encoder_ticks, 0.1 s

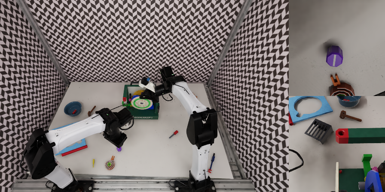R joints 16 116 109 -55 -56 -57, 407 -38 239, 1 87 -50, 100 -2 -1, 2. L joints -48 93 73 -69 -1 -14, 198 91 115, 1 -1 -100, -55 -83 0, 49. Camera -109 -52 870, 64 0 -77, 0 -100 0
2233,3363,3283,1427,1410,1396,2,1506,3112,2884,1262,2042,1886,49

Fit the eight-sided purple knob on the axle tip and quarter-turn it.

2233,3363,3282,1428,1404,1396,0,1511,3124,2798,1390,2041,1946,50
